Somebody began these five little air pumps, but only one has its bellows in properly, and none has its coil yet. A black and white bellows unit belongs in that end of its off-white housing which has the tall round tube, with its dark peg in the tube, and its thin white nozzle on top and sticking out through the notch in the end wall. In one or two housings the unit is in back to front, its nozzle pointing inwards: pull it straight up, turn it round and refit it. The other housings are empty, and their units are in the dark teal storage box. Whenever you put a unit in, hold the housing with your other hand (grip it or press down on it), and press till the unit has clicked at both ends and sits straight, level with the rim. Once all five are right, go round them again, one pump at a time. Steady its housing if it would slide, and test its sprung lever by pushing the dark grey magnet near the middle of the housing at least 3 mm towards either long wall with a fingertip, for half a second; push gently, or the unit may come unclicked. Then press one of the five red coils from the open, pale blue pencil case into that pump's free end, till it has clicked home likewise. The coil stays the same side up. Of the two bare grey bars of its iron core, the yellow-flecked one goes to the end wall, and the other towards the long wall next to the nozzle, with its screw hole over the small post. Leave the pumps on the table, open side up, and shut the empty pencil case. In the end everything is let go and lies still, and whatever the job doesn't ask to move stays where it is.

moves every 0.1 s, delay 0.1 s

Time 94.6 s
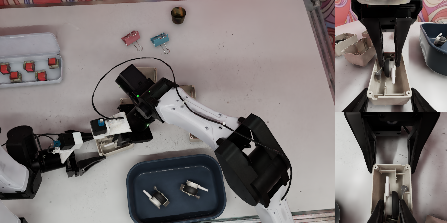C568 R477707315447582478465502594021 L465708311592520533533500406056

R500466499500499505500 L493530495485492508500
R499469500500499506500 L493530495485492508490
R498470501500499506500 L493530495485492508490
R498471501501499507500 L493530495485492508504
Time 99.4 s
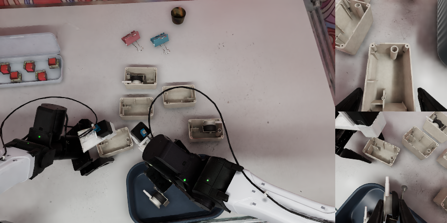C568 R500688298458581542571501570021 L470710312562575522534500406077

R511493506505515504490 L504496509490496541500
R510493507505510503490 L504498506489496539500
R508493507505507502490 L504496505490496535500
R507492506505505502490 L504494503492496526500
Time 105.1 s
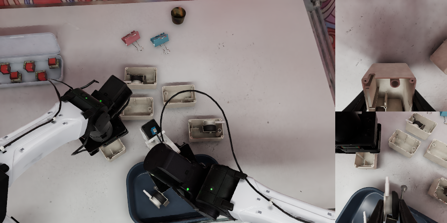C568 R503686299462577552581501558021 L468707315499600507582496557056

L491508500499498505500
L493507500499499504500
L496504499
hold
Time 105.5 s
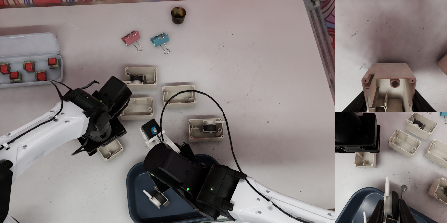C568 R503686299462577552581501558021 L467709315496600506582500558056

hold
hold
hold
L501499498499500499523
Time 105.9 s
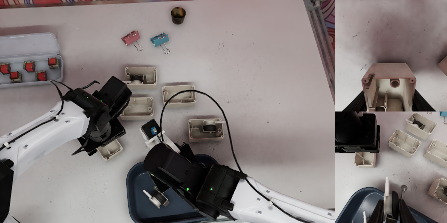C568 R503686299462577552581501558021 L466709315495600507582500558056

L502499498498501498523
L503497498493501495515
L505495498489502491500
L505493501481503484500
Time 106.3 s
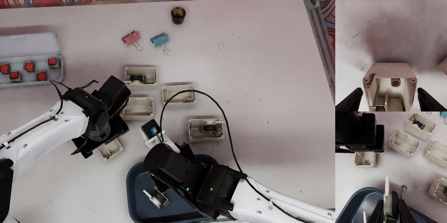C568 R503686299462577552581501558021 L466709315496600504581501559077

L506491504475504479500
L503493506470505476500
L501495503467505474500
L500497498468506476500
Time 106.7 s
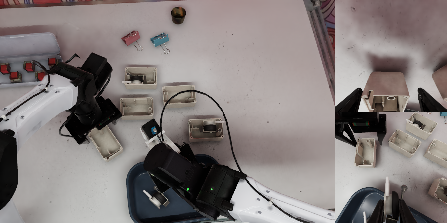C568 R503686299462577552581501558021 L463709321513598484579499561077

L500496494470505478500
L502494490477505484500
L503492489482504488500
L504490488488503492500
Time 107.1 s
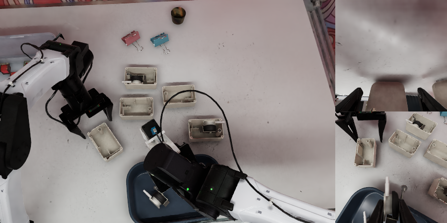C568 R503686299462577552581501558021 L461712324528588462580501560077

L505489491492502493500
L505491492494501495500
L505492494496500496500
L505493496496500496500
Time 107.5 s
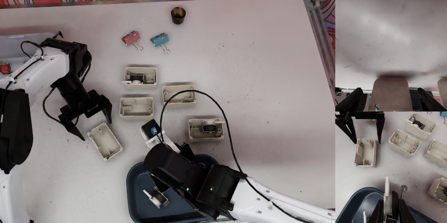C568 R503686299462577552581501558021 L461711322530584455581502558077

L505494496497500496500
L504495497497500497500
L502497497
L501498498
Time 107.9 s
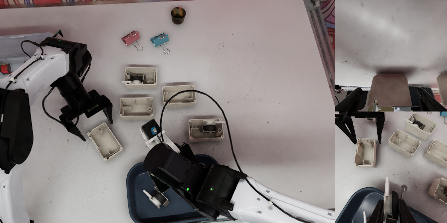C568 R503686299462577552581501558021 L462710321532582453582501558077

hold
hold
hold
hold
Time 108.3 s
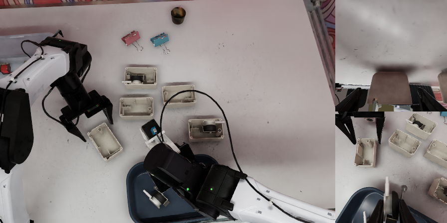C568 R503686299462577552581501558021 L462709321533581452581501558077

R494499503 L500501501501500500471
R488499507 L500501501500500500471
R472498514 L500501501500500500484
R458497521 L500501501501500500493
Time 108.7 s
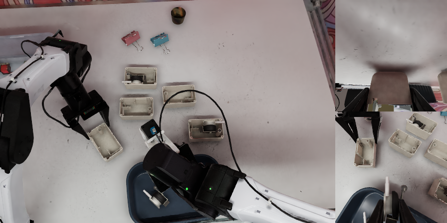C568 R503687299463577551581500558021 L462709321533581452581501558056

R443498528 L500501501501500500493
R436501531 L500502501501500500493
R434507532501501503490 L500502501
R435512530501501503490 L500503501
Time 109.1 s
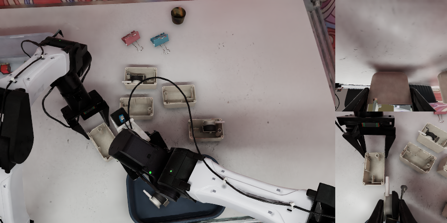C568 R485688307464578550581499559021 L462709321533581452581501558056

R447516525501502503490 L500502501
R457518520501502503490 L500503501
R473516513501502503490 L500502501
R483513510501502502490 L500502501
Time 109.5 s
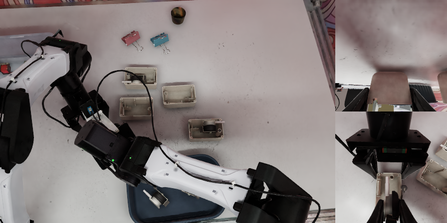C568 R470695313463579550580499560021 L462709321533581452581501558056

R489506508501502503490 L500502501
R491501507501502503490 L500502501
R492499507501502503490 L500502501
R492500506501502503490 L500502501
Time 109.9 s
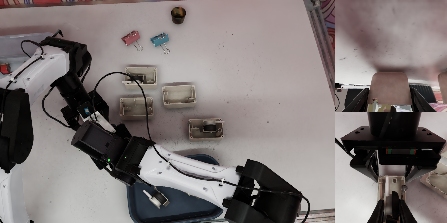C568 R468697313463579550580499560021 L462709321533581452581501558056

R492500506501502503490 L500502501
R493500506501502502490 L500502501
R494500505 L500502501
R497500504 L500502501
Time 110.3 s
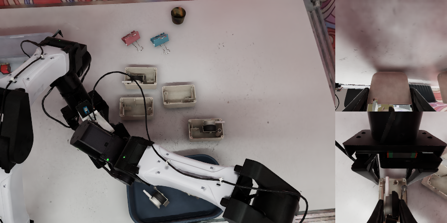C568 R467697314463578550581500559021 L462709321534581452581501558056

R499500502 L500502501
L500502501
L500502501
L500502501
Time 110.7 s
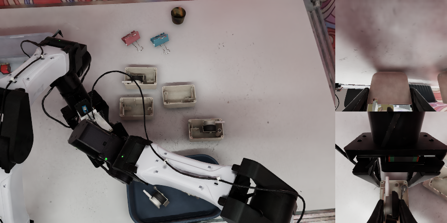C568 R466697315462578551581501559021 L462709321534581452581501558056

L500502501
L500502501
L500502501
L500502501
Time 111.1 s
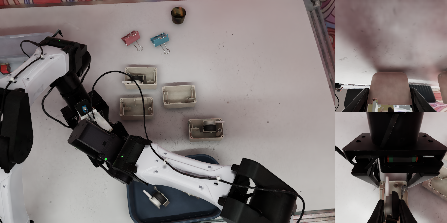C568 R466697315463577551581501558021 L462709321534581452581501558056

R499501500 L500502501
R498502500 L500502501
R496505500500501500490 L500502501
R495507499 L500502501
R495510499 L500502501
R494511499 L500502501
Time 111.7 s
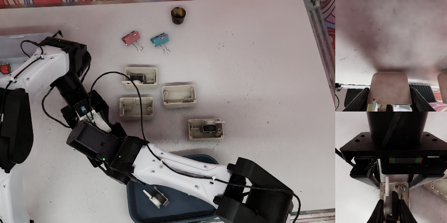C568 R465699315464578551582500558021 L462709321534581452581501558056

R496510500 L500502501
R498510499 L500502501
R499508499 L500502501
R501508498 L500502501
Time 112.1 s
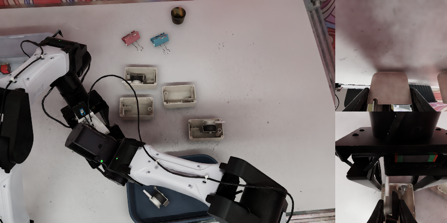C568 R464702315463577552582500558021 L462709321534581452581501558056

R503509497 L500502501
R505510497 L500502501
R506511496 L500502501
R506511496498500497490 L500502501
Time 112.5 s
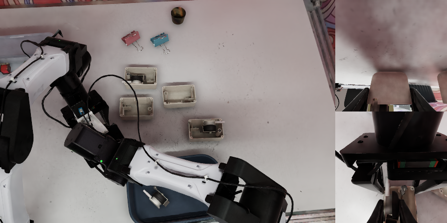C568 R463701316462576553582501558021 L462709321534581452581501558056

R506510496 L500502501
R503505498 L500502501
R503503498 L500502501
R502502498 L500502501
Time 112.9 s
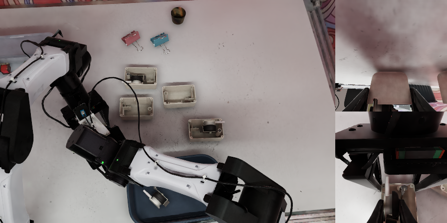C568 R464703315463577552582501557021 L462709321534581452581501558056

R502502499 L500502501
R501501499 L500502501
L500502501
L500502501
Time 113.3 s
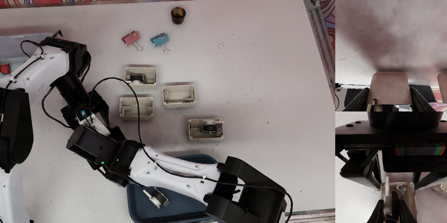C568 R464704315464578552582500557021 L462709321534581452581501558056

L500502501
L500502501
L500502501
R499500500 L500502501
L500502501
R499503500 L500502501
R498505500 L500502501
R498507500 L500502501
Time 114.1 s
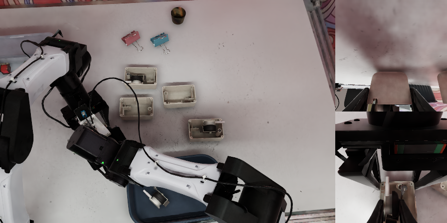C568 R464704315464578551582500557021 L462709321534581452581501558056

R498507500 L500502501
R498506500 L500502501
R499504499 L500502501
R499503499 L500502501
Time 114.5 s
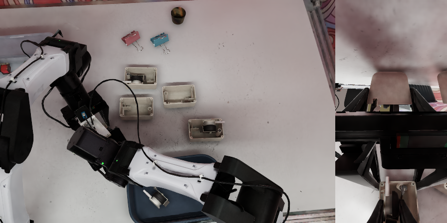C568 R464706314464578551582500557021 L462709321534581452581501558056

R499503500 L500502501
R499502500500500500514 L500502501
R500502499500500500510 L500502501
R499502499499499500506 L500502501
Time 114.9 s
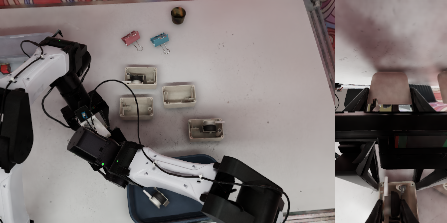C568 R465706315465578553582498557028 L462709321534581452581500558056

R497503496 L500502501
R497503496 L500502501
R497503497 L500502501
R497501497 L500502501
R497499497 L500502501
R498496497 L500502501
R498492498499498501500 L500502501
R499488498500497501500 L500502501
R500485498500497501500 L500502501
R500484498501496501500 L500502501
R501483498501496501500 L500502501
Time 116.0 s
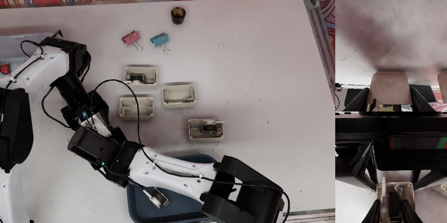C568 R465706315465578553582498557031 L462709321534581452581500558056

R501483499501497501500 L500502501
R501483499501497502500 L500502501
R501483499 L500502501
R501483499 L500502501
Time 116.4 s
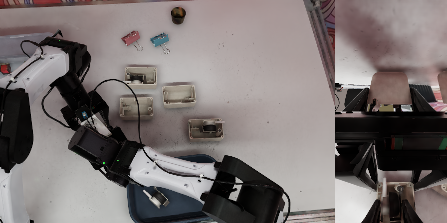C568 R465706315465578552582498558031 L462709321534581452581500558056

R501483499 L500502501
R501483499 L500502501
R501484500 L500502501
R502488501 L500502501
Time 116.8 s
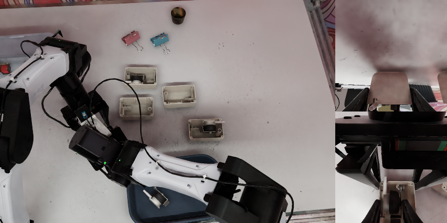C568 R464704314462577551580500560031 L462709321534581452581500558056

R504495503 L500502501
R505501503501502498500 L500502501
R504503503501502497500 L500502501
R504503503 L500502501
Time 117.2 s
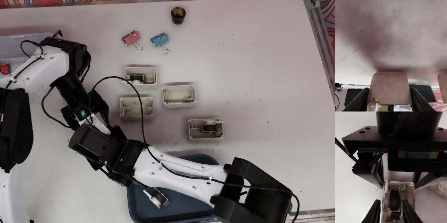C568 R464701314460577550579501561031 L462709321534581452581500558056

R502501503 L500502501
R501501503 L500502501
R500501503 L500502501
R499500502 L500502501
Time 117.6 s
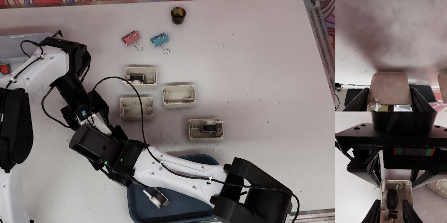C568 R465702314462577551580499560031 L462709321534581452581500558056

R499501501 L500502501
R498501501 L500502501
R498501501 L500502501
R498501501 L500502501
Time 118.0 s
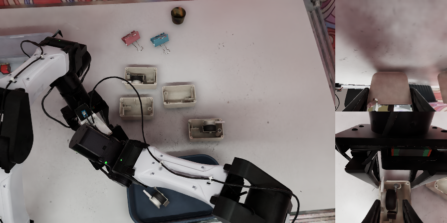C568 R465702315463577552580499560031 L462709321534581452581500558056

R498501500 L500502501
R498501500 L500502501
R499502500 L500502501
R499502500 L500502501
L500502501
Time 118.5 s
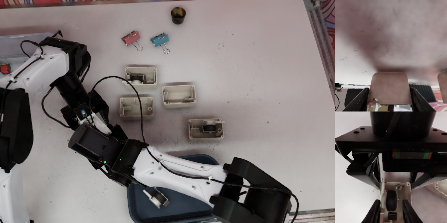C568 R465701315463577552580499559031 L462709321534581452581500558056

L500502501
L500502501
L500502501
R499501500500500501469 L500502501
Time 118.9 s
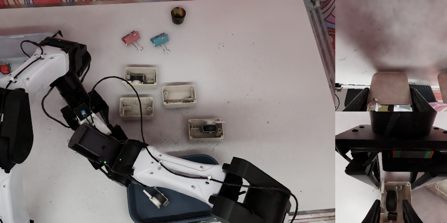C568 R465702315463577552580499559031 L462709321534581452581500558056

R499501500500500501469 L500502501
R499504500500500501488 L500502501
R498507500 L500502501
R499512500 L500502501
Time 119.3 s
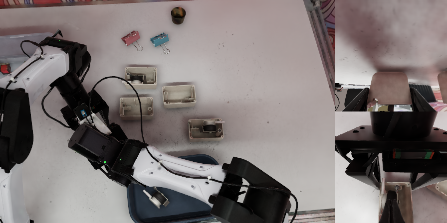C568 R465702315463577552580499559000 L462709321534581452581500558056

R501516499 L500502501
R506522496498500499500 L500502501
R511529493496499496500 L500502501
R517537489494499493500 L500502501
